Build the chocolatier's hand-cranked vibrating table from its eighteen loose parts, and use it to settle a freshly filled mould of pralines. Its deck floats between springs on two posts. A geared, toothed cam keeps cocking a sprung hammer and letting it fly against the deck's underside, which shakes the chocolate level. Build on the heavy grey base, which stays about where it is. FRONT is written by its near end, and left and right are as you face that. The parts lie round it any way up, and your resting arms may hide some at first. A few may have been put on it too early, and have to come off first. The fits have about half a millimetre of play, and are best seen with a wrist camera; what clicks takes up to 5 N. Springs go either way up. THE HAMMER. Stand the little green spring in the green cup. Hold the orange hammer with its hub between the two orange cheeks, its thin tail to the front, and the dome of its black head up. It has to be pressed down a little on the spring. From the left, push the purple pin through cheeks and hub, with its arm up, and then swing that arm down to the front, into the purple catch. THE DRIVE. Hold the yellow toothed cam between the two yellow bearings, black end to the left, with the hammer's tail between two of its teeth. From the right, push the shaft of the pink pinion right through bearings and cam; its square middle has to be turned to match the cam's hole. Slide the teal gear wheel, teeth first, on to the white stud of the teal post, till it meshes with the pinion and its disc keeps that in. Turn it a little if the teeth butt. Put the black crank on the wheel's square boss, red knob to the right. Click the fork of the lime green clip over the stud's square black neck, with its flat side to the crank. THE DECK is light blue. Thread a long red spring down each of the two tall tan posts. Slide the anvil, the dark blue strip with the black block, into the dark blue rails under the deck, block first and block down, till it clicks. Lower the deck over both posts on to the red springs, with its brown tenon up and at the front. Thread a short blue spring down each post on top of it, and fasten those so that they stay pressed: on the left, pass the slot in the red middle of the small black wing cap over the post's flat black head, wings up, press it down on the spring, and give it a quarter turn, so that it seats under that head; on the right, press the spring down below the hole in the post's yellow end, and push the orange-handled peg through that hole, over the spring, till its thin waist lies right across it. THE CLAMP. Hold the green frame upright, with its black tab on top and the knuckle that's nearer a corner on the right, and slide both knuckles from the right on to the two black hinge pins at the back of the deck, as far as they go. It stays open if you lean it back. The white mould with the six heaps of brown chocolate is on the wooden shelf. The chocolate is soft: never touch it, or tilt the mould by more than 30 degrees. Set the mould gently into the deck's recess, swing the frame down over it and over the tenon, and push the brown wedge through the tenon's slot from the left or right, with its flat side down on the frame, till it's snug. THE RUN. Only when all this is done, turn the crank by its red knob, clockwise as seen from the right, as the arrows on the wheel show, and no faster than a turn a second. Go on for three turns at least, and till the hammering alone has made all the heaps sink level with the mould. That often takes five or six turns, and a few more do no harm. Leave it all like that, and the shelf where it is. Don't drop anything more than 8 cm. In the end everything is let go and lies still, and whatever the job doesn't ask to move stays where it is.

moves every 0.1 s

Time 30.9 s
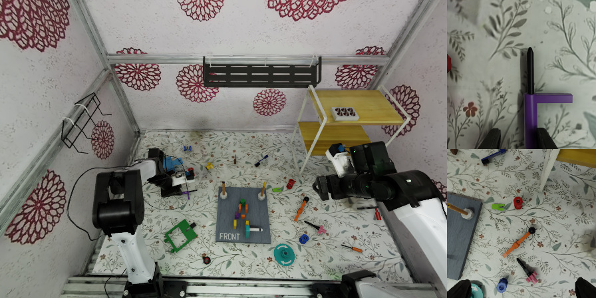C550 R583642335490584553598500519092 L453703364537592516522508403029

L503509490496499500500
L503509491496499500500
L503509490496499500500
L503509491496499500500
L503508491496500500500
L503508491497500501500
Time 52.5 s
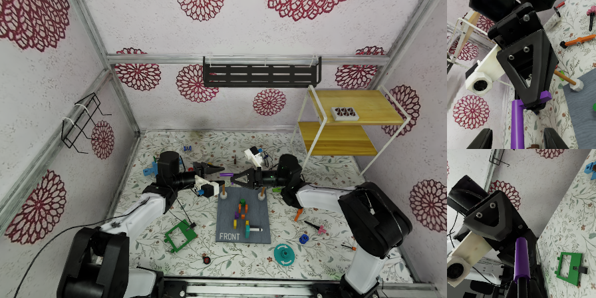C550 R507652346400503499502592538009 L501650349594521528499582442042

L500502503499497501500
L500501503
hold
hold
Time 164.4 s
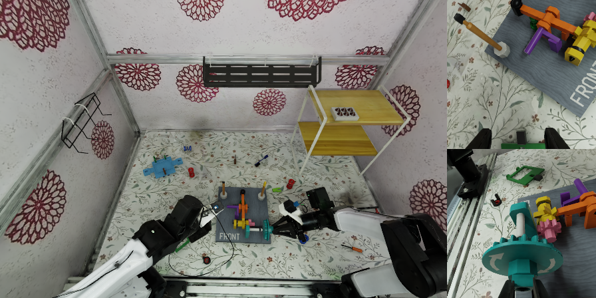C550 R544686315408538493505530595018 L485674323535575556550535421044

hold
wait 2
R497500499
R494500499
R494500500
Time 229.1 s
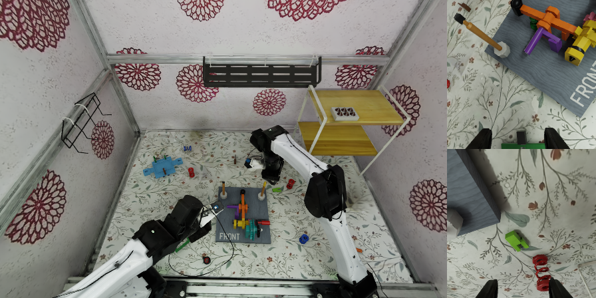C550 R554688368524597497538494592047 L485674323535575556550535421043

R499522493493500499500
R501523492493500499500
R502523491492500499500
R503523490492500498500
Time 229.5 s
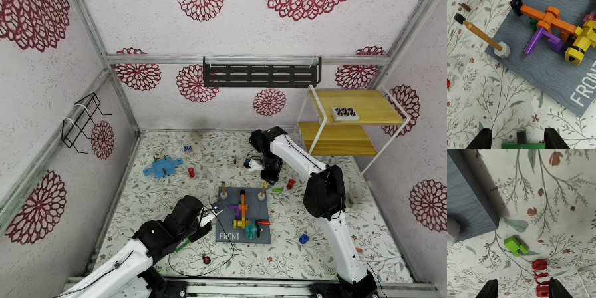C550 R554689369524597497538493592047 L485674323535575556550535421043

R503521490492500498500
R503520489492500498500
R503520489491500498500
R503520489491500498500
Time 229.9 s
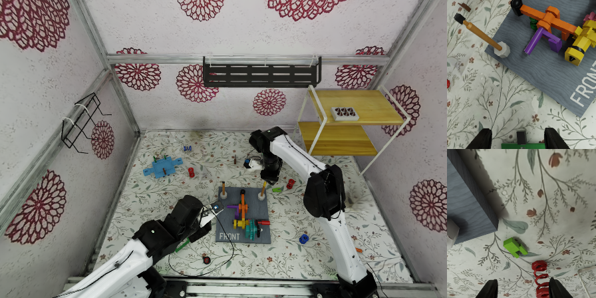C550 R554690369524597497538493592047 L485674323535575556550535421043

R503519489491500498500
R503515490493500499500
R503508491495500499500
R502501494497500500500
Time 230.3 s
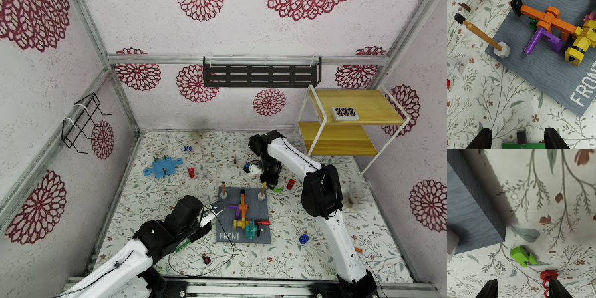C550 R554695367525596491539499592047 L485674323535575556550535421043

R501498498
R501498499
R501498500
R501498500
R501498500
R501498500
R501498501
R501498500
R500498500
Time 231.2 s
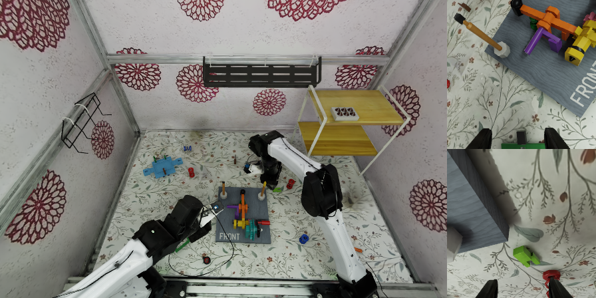C550 R554695366525596490539500592047 L485674323535575556550535421043

R500498500
R500497501
R500497501
R500497501
R500497501
R499498501
R499498501
R499503502
R500509504503500501500
R501515503
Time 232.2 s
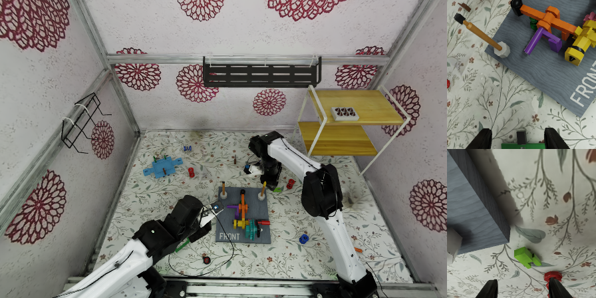C550 R555697365526596489539500592047 L485674323535575556550535421043

R501518503503500501500
R498512507504500502500
R497508509505500502500
R498507508505500502500
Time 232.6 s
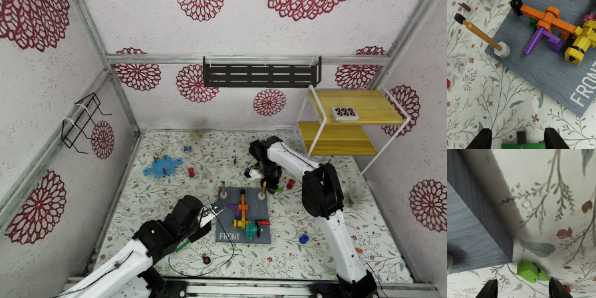C550 R555701364526596488538501592047 L485674323535575556550535421043

R499508505504500502500
R500507505503500502500
R500505505503500501500
R500504504
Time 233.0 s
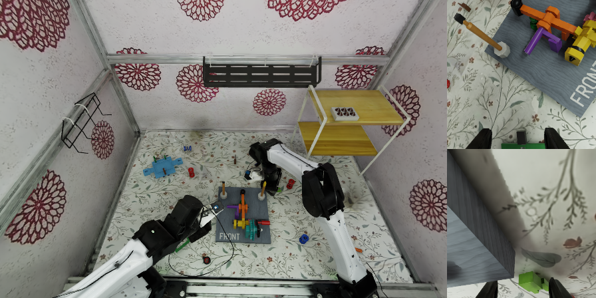C550 R556704364526596488538501592047 L485674323535575556550535421043

R501504503
R501502504
R499499507503500501500
R499499507
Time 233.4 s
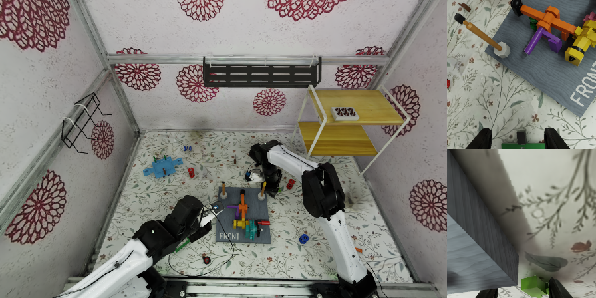C550 R556705363526596488538501592047 L485674323535575556550535421043

R499499507
R499499507
R500499506
R500498505
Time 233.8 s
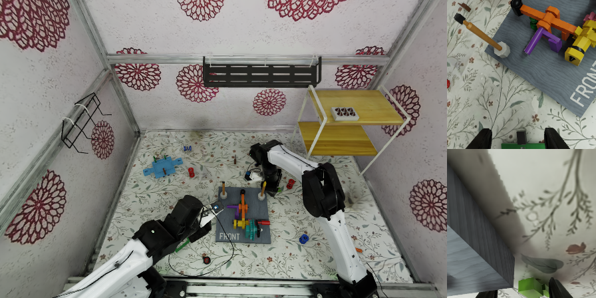C550 R556705364525596489538500592047 L485674323535575556550535421043

R500498504
R500498502
hold
hold
